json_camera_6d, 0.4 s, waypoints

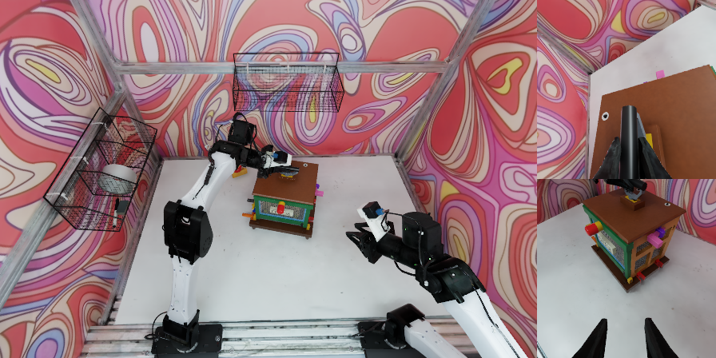R 237 144 714, -56 -18 81, 76 -49 42, 34. L 61 -36 849, 90 21 38, -16 97 -18, 15. Camera 905, -1 -63 -77
{"right": {"position": [0.237, 0.144, 0.714], "rotation": [-0.325, -0.852, -0.410, 0.764, -0.492, 0.417], "gripper": 0.034}, "left": {"position": [0.061, -0.036, 0.849], "rotation": [0.410, -0.099, -0.907, -0.155, 0.972, -0.176], "gripper": 0.015}}

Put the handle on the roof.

{"right": {"position": [0.211, 0.139, 0.721], "rotation": [-0.266, -0.930, -0.255, 0.828, -0.355, 0.433], "gripper": 0.042}, "left": {"position": [0.065, -0.034, 0.849], "rotation": [0.432, -0.094, -0.897, -0.148, 0.974, -0.173], "gripper": 0.050}}
